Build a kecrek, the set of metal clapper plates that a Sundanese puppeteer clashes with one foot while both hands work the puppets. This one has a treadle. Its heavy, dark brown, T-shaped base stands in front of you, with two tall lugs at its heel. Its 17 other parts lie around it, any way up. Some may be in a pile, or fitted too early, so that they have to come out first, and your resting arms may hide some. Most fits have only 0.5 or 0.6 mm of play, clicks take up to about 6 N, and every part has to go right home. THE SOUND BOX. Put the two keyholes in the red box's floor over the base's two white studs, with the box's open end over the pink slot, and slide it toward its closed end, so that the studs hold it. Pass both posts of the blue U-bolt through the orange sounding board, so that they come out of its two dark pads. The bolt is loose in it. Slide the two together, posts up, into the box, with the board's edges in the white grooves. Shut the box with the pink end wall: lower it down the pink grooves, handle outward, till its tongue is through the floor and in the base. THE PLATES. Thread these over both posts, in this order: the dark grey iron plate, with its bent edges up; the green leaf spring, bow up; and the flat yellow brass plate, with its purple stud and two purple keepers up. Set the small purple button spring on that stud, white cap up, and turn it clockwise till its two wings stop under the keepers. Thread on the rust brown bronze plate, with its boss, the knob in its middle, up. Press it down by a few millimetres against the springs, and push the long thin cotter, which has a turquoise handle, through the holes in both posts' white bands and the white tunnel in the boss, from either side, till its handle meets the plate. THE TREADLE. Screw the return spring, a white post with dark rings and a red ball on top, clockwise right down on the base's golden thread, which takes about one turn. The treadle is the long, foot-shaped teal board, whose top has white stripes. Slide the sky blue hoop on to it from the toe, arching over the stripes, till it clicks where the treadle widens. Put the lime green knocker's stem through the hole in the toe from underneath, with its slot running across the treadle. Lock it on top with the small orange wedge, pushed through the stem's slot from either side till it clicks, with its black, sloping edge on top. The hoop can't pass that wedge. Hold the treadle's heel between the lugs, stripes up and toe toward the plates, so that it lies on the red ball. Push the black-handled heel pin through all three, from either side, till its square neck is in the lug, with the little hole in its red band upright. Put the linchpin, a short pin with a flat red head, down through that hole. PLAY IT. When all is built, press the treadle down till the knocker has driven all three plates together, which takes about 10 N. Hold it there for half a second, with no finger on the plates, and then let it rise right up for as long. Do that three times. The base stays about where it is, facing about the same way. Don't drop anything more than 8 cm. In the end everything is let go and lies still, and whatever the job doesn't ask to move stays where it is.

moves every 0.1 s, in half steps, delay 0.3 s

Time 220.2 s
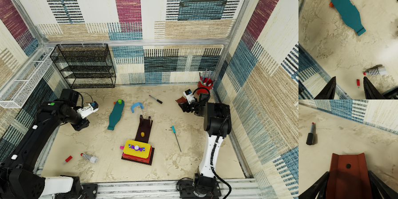C550 R555708418455553572585500553072 L411665352503595532565522428047

R445370509495502525490 L555476538530486476500
R441378503490504528490 L555472538532484474500
R440394497486504530490 L554470535530486473500
R438400490482504531490 L556466533530486470500
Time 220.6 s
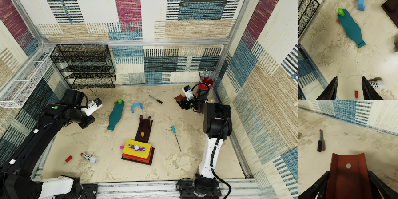C550 R550699419453554569585507553072 L418662356509589544570526433043

R438396487482504531490 L555464530528488469500
R439394486483506530490 L555464528527488468500
R439386483483506530490 L556460523527490468500
R438384477483506530490 L556458520527490465500
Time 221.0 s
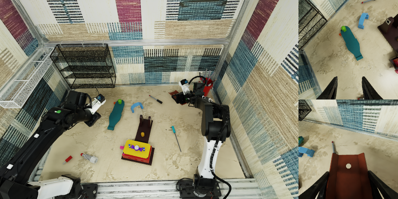C550 R541690419447554565584520551072 L425658359516582555575526439043

R441386477483504530490 L556458518525490464500
R442386473481504529490 L554454516524492462500
R442386467480504530490 L554452514524492462500
R443386463480506527490 L554452511522492461500
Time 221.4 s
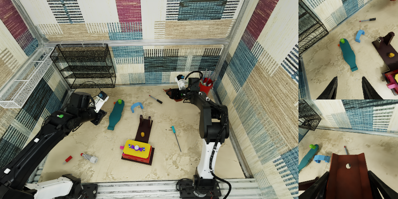C550 R529680417441555559581539545072 L435653361526571565580521444043

R443386455480506527490 L553452505520494460500
R445384454480504527490 L550450503520494460500
R448384454480504527490 L547448503520496460500
R449386449478504526490 L547446500519496459500
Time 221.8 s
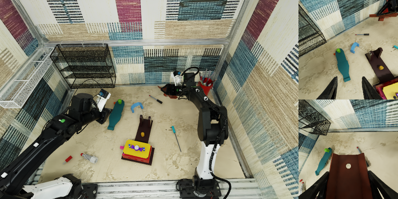C550 R519671414436555553576553537072 L444647361536560571584512447043

R451388443477506525490 L545444496516498459500
R450388438477504525490 L545444493515498457500
R453388435477504525490 L543444489515500457500
R457388433477504525490 L541446488513500456500
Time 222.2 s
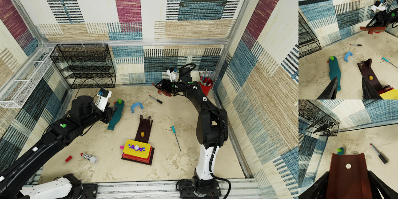C550 R509661409431555547571565527072 L451641360546548575585502447043

R460390430475506524490 L540446486513502456500
R461392425475506524490 L537444484512502458500
R463392422474504522490 L535444480510502456500
R466394419475504521490 L534442478510504456500
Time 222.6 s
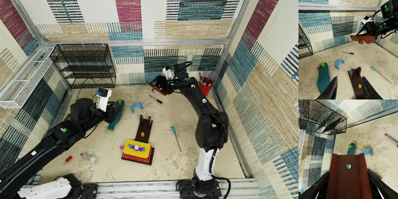C550 R501651401426555540564575515072 L458634357555535576583489446043

R470396418475504521490 L530444476509504455500
R474400413473504519490 L528444476507506457500
R476402410473504519490 L527444473507506457500
R477402408472504518490 L526444475506508455500
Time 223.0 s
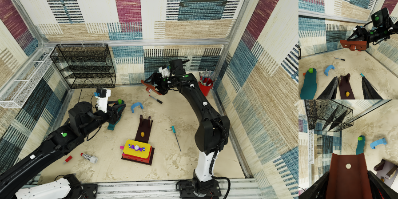C550 R493641392423554533558581502072 L464628353562522575578476442043

R483406405472504518490 L527444473505508457500
R486410408473504517490 L525448476503508459500
R496426427480504515490 L520458483504506467500
R500432435484504513490 L520468498503504474500
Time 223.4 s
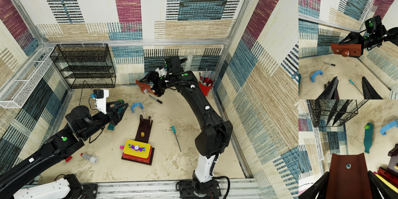C550 R487631382420554525553584488072 L469621349568509573570463439043

R502440442485504511490 L521474509503502481500
R502442444488502511490 L527478515503502484500
R502440447492502509490 L527480515503502487500
R505440450497502510490 L524470509504502485500
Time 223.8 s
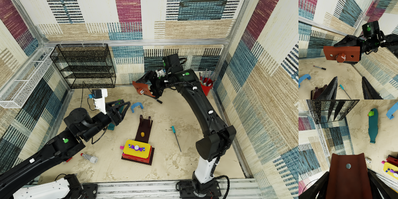C550 R484625373418553520549584476072 L473616346571499570562455436043

R506442455498502509490 L518462507507502485500
R506446458499500510490 L516462506507502485500
R506448461501500508490 L516466506506502487500
R506452461501500508490 L518470507505502488500
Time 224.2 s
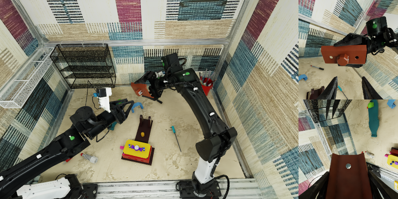C550 R483622368417553517547583469072 L476617349572499570561452436043

R506450461501500508490 L516472506505502488500
R507452467504500508490 L513474503505500488500
R509452471506500508490 L509476502505500491500
R511456475508500509490 L507476501505500491500
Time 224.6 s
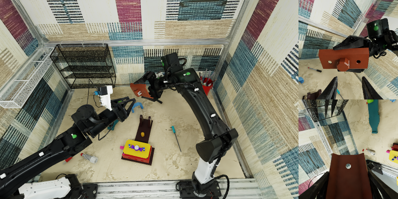C550 R482621365417554515546581465072 L478615350572497569559451436043

R509458476509500508490 L504478501505500491500
R509458476509500508490 L504480501505500491500
R508460478509500508490 L504480501505500491500
R507466482508498506490 L504484501505500494500
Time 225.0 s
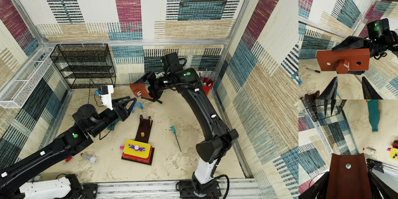C550 R482620364417553514546581463072 L479615350572496569558450436043

R503480490506498505490 L502490501
R500494500 L500492500
R498502506 L499496502
R499506507
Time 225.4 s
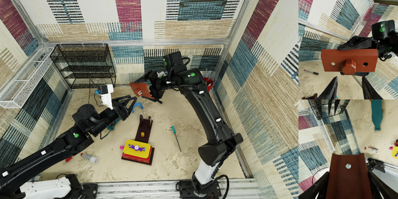C550 R483615361415551516543584466072 L479613350572493569557450435043

R499506507
R499506504
R499508504
R499508504
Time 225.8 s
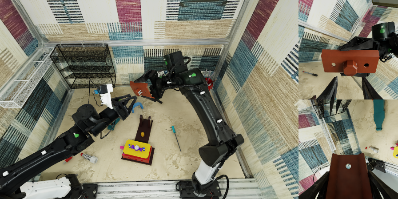C550 R483614361415549516543584468072 L479612350572491569556450434043

R499508504
R500506503
R500506503
R500506503 L509500511
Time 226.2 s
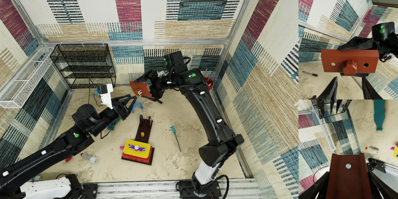C550 R483614361414549516543585468072 L479612350572491569556450434043

R500504503 L516496518499500504500
L519496521
L514498517
L510504513
L510506513
